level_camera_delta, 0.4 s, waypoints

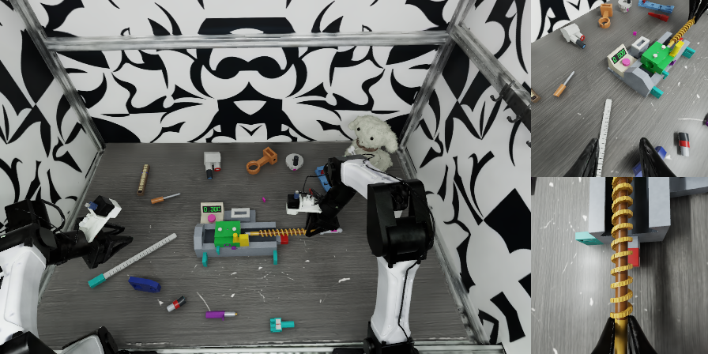R 124 798 463, -47 85 -23, -3 25 97, 10. L -342 668 377, 57 61 56, 69 2 -72, 34. Camera 861, 0 77 64, 100 0 0

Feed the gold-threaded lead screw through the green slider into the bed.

R500500500500500500490 L508499497502503496499
